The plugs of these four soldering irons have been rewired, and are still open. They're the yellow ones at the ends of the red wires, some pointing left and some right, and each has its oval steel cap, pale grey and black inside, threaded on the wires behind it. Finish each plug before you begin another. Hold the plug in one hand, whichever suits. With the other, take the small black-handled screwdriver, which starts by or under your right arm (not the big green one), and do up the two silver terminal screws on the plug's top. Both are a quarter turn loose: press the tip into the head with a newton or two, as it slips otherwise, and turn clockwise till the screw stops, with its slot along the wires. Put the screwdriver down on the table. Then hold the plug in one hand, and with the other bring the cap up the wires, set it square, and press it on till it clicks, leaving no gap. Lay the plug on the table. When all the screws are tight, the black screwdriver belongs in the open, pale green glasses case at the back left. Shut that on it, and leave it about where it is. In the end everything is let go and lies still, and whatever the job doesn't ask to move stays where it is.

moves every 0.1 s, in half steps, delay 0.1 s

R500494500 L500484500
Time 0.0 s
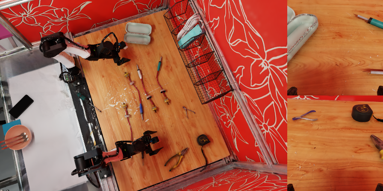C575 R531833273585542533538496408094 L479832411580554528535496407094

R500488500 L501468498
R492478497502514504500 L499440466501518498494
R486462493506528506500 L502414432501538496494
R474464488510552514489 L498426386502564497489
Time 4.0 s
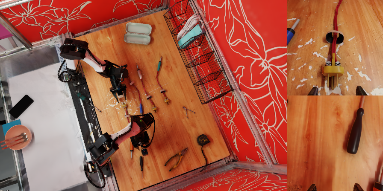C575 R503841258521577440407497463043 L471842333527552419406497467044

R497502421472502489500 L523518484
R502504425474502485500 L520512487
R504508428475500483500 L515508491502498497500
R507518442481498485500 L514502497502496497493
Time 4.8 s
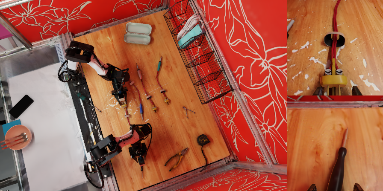C575 R502845241525563426406498466043 L472845330526551418405498468034

R503526492 L508502503503496499492
R498516492 L507502504502496501491
R497510491 L503502502502496501494
R495508489496498502495 L503500502502498501493
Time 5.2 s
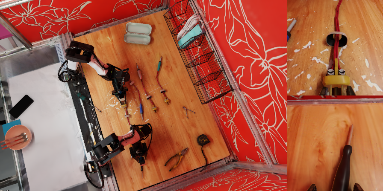C575 R503848241527562427406500466043 L473845330528551419406499467020

R493508488495498504495 L502500501500498500495
R493508488495498504492 L500500500500500500493
R494506491498500503494 L498500499500500500495
R497504493498500503492 L498502499500500500494
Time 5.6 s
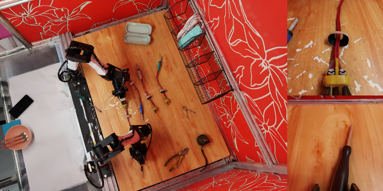C575 R502849240527562426406498465034 L474845330528552419406499466014

R499502497499500502494 L498502499500500500494
R500502500499500502492 L497502501500500500495
R500502500500500500494
R500500500500500500493
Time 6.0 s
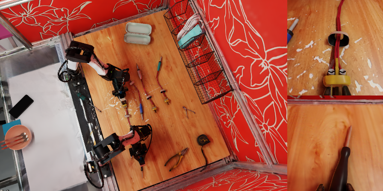C575 R502849240526561426406497465024 L474845330528552419406499466014

hold
R500500500500500500491
R500500500501500498492
R500500500500500500486 L497502501
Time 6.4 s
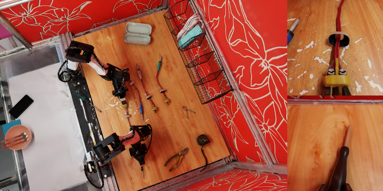C575 R502849240526561425406497465022 L474845330529551419406499466014

R500500500501500498487
R499502502503502499490 L497502501500502500504
R499502502502500501491
R499502502502500501491
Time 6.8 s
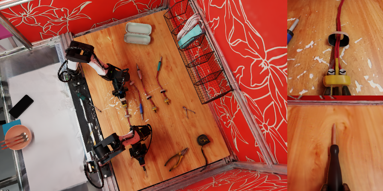C575 R502849240527561425406498465018 L474845330529552419406499466014

hold
R499484502 L497498501504502498500
R498468503 L497496501507502493500
R478428519504486508490 L497490501516502487500
R460390536509470515490 L497484501522502481500
R431380565512448529490 L496480502528502475500
R407390580511432541490 L501476506529502471500
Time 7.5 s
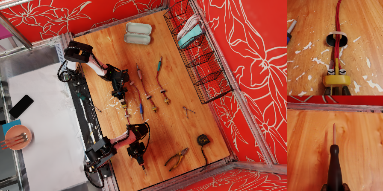C575 R500839243533564430410499456018 L473845329530555422405506468014

R391414582506424552490 L504474508530502469500
R387428577504424555490 L506474509530502469500
R393434571504424555490 L503474509530502469500
R401438571505424554490 L503474509530502469500
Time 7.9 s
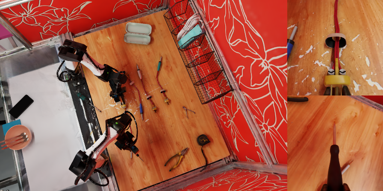C575 R485824261545577455441488420018 L472842329536561429407524473014

R409440569505424554490 L503476509526500472500
R416444569506422552490 L506478509521500475500
R425448570507420550490 L508482510515498484500
R432452570509416552490 L508484510510498488500
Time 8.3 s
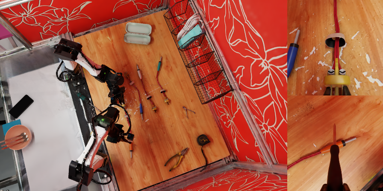C575 R475815274540589476480483403018 L472841329541564435409536478014

R442454577510414550490 L507484507507498490500
R449458584513412549490 L507482504504498491500
R458468592513410549490 L505480503503498492500
R464476598515408550490 L504482501500500493500
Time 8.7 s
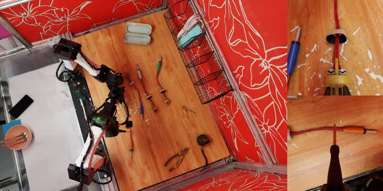C575 R470810284527596492518487402018 L472841329542564436410538479014

R476490606517408550490 L502490501
R483500613523406549490
R495528602525412545490
R507548591527420542490
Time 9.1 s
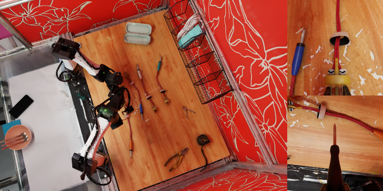C575 R469812299499600501561501420018 L472839330544564437411540479014

R505546568526442529490
R500536555522462517490
R491516539521478509490
R489504531516486505490
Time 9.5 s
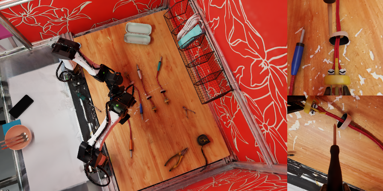C575 R471819305488599506575512435018 L472839330544564437411540479014

R491500525513492506490
R488498521510494507490
R488498518508496506490
R489498517508496506490
